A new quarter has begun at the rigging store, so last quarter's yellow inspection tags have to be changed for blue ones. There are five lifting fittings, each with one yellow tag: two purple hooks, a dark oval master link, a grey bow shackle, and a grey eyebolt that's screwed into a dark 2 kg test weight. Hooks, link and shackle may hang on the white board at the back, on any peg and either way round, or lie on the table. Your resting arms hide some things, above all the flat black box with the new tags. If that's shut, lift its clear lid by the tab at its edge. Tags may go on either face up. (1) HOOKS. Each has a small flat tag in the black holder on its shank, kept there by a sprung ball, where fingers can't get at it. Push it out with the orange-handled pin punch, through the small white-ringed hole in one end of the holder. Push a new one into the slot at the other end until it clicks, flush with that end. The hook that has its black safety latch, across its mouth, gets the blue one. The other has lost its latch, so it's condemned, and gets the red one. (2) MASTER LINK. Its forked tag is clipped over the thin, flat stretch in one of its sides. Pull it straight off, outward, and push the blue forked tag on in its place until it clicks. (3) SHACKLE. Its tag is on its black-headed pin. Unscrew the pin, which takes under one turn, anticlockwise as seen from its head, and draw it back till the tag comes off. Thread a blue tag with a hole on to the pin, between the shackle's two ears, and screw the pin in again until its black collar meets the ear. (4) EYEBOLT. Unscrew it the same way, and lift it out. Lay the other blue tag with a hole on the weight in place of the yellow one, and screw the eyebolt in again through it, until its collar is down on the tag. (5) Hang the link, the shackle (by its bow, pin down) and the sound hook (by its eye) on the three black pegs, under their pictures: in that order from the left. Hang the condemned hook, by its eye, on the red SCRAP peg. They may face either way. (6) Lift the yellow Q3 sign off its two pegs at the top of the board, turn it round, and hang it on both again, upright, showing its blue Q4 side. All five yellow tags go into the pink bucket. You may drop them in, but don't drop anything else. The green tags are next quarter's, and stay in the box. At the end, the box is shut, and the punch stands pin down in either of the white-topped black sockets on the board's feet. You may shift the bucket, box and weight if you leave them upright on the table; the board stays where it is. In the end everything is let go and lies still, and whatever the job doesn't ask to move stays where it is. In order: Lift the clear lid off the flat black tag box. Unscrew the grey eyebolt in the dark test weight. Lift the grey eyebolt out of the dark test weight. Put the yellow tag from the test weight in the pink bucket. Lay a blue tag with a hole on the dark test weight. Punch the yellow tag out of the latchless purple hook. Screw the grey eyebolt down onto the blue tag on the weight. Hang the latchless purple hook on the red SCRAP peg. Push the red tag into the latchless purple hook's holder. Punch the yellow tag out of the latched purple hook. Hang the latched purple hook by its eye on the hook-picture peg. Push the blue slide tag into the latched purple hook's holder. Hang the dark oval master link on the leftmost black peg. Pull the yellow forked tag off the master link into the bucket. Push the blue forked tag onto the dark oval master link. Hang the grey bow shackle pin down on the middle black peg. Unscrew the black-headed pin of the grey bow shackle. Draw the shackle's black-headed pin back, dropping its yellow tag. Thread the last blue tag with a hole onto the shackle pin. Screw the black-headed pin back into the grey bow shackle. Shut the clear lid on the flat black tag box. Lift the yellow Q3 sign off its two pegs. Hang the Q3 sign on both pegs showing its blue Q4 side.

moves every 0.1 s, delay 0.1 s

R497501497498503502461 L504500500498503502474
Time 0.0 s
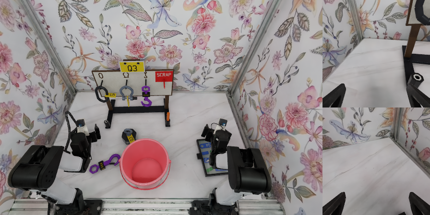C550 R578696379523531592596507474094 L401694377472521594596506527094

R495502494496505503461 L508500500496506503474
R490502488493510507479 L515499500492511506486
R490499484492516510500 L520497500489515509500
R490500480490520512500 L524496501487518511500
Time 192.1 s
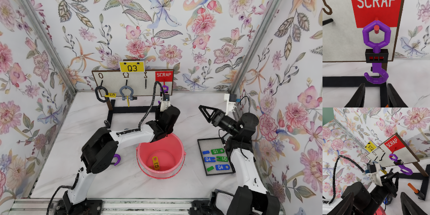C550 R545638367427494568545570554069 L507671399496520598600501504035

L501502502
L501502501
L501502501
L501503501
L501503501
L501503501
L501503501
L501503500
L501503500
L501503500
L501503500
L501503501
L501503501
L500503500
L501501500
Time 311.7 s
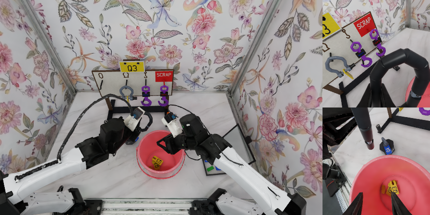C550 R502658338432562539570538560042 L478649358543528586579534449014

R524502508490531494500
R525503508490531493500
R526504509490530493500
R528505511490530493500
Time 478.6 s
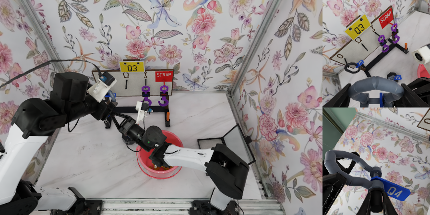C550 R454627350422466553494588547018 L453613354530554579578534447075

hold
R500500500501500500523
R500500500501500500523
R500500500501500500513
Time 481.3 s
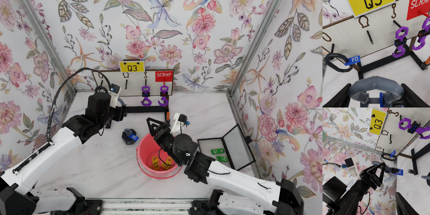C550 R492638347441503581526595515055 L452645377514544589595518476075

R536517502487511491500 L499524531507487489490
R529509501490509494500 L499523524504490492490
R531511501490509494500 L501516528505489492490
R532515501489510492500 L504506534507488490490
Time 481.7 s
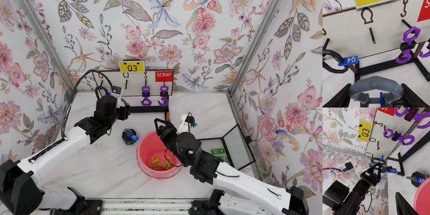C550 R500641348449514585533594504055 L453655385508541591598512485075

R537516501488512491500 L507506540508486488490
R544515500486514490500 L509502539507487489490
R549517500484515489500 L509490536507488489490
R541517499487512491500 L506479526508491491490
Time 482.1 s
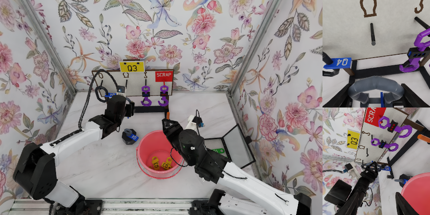C550 R511643349461528588540591489055 L456662396500539592600506497075

R542520497486512490500 L503477515508493493490
R544522496484513489500 L500484507505496495490
R538517497487511491500 L499490504503497497490
R541516496486512491500 L500492503502498498490
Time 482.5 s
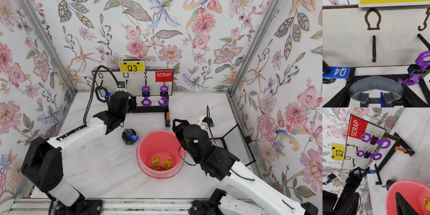C550 R522646350475541588545585473055 L457658399498534594600501501075

R543520495485513489500 L501492503
R537517495487511491500 L501492503
R538518495486511490500 L501493503
R542520494484512489500 L501497502
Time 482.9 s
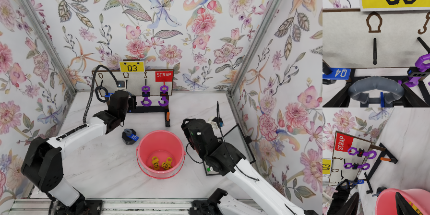C550 R533650351489552585547578459055 L457656400498533594600499503075

R535517494486510491500
R536517493485510491500 L500502500
R539519492484510490500
R534515493487509491500
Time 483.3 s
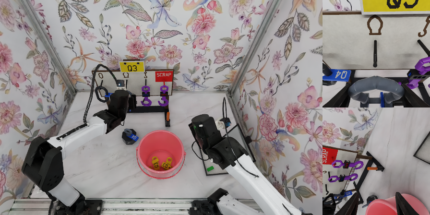C550 R545653352505563578546568443055 L457656400497533595600499503075

R535516491486508490500
R538516491484509489500
R533513492486508491500
R535514492485508490500
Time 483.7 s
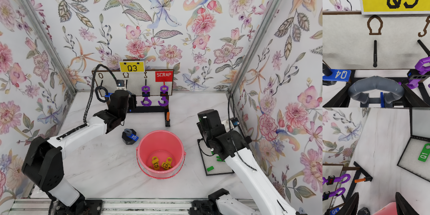C550 R557657353520571568543556429055 L457656400497533595600499503075

R538515490484509489500
R533512491487508491500
R535513491486509490500
R539512490485510489500
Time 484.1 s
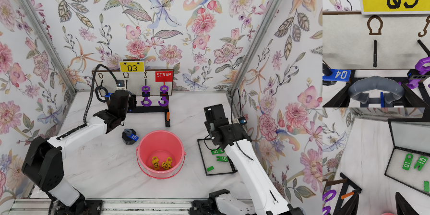C550 R566661353530576557539545420055 L457656400497533595600499503075

R535509491487509490500
R538510491486510488500
R540510490484510488500
R535508490486509489500
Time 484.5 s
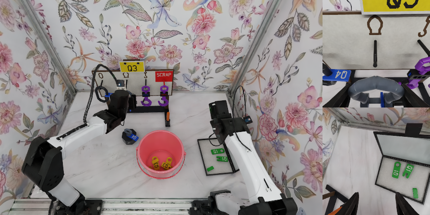C550 R576664353541580544533532411055 L457656400497533595600499503075

R538509490485510488500
R538508489485510488500
R534505490487509489500
R533505489487509489500
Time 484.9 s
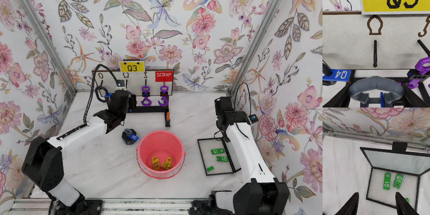C550 R588668354552580529524519405055 L457656400497533595600499503075

R528503488488508490500
R528503488488508491500
R525503488489507491500
R520501488490505492500
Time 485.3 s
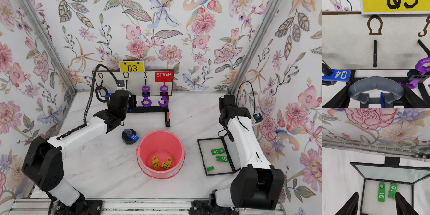C550 R595670354559579518517510402055 L457656400497533595600499503075

R517500488491504493500
R515499488491504494500
R514499488491504494500
R513500488491504494500
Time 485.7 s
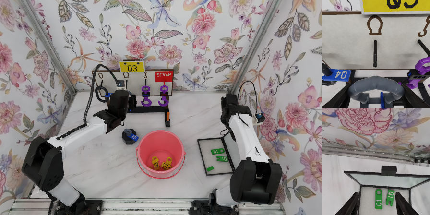C550 R599671354562577513514505401055 L457656400497533595600499503075

R513500488491504495500
R511499488492503495500
R509498488493502496500
R505497487494501496500
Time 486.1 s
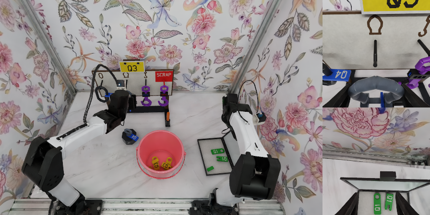C550 R601671354564577509512502401055 L457656400497533594600499503075

R505497488495501497500
R504497488495501497500
R504498488495501497500
R503498489495501497500
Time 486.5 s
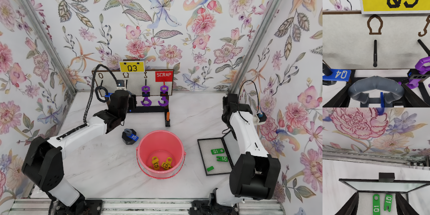C550 R602671353565576508512500401055 L457656400497533594600499503075

R502498492496501498500
R501499494
R500499497
hold
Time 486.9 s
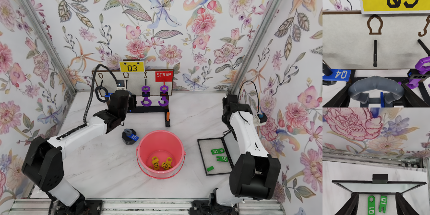C550 R602671351566575504511496401055 L457656400497533594600499503075

hold
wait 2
R503504501
R507508500502500501500
R513516499503501501500
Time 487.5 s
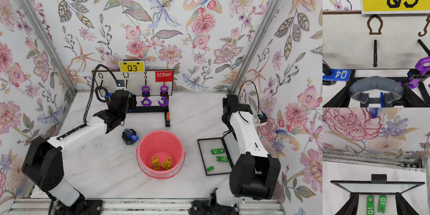C550 R603671350566575504510496401055 L457656400497533594600499503075

R517523498503501501500
R515523500503499501500
R512520505503498501500
R506513508504497502500
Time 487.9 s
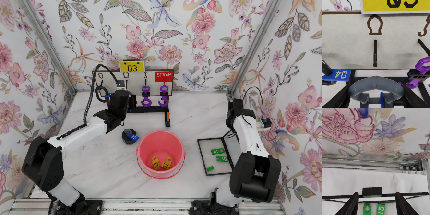C550 R609677348567574501507496400055 L457656400497533594600499503075

R503510508504497502500
R500508506503497502500
R498508504502497503500
R497507503501498503500
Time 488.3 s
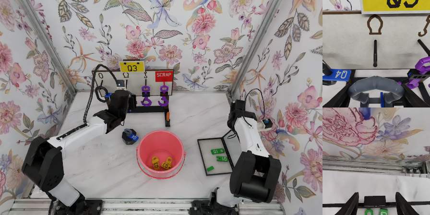C550 R611678349567574504508498400055 L457656400497533594600499503075

R497507502501498503500
R497507502501498503495
R497507502501498503495
R497506501501498502494
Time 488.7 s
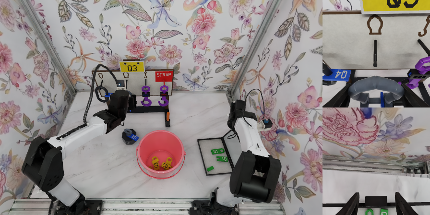C550 R610679350566575504509498400050 L457656400497533594600499503075

R498503501501499501494
R499501501501499500494
R499499501501500500494
R499499500501500500494
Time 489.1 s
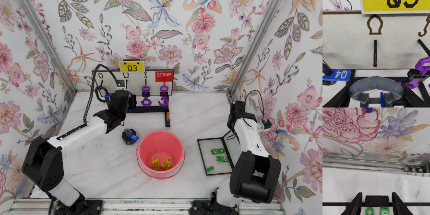C550 R610680350566575506510499400042 L457656400497533594600499503075

R499500499500500500494
R500500499500500500494
R500500500500500500494
R500500500500500500494
